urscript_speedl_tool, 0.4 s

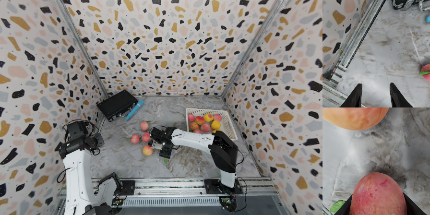R 44 749 246, 0 100 0, 24 0 97, 64. L -359 615 253, -25 87 42, 86 -1 51, 40. Camera 790, 1 77 64, 100 -2 0

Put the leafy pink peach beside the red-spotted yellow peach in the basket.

speedl(in_tool([-0.062, 0.031, -0.147, 0.00, 0.00, 0.00]), a=5) # right
rq_move(129) # right
speedl(in_tool([0.000, 0.000, 0.000, 0.00, 0.00, 0.00]), a=5) # left
rq_move(147) # left
